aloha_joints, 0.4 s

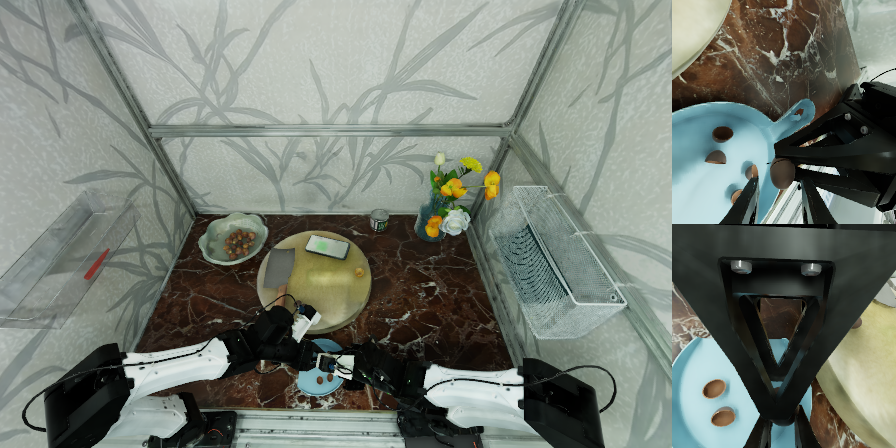R joints 66 58 11 12 7 -23, 135 -48 83, 44 70 -55, 88 -25 39, 18. L joints -54 78 32 3 25 -39, 135 -17 97, 2 -78 -62, -46 -56 69, 30. Camera -112 -62 888, 67 -1 -75, -3 -100 -2
[-0.935, 1.355, 0.555, 0.054, 0.435, -0.687, 0.31, 1.147, 1.007, 0.196, 0.217, 0.118, -0.409, 0.19]

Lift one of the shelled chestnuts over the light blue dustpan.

[-0.949, 1.397, 0.562, 0.103, 0.421, -0.702, 0.31, 1.149, 1.008, 0.196, 0.214, 0.116, -0.411, 0.06]
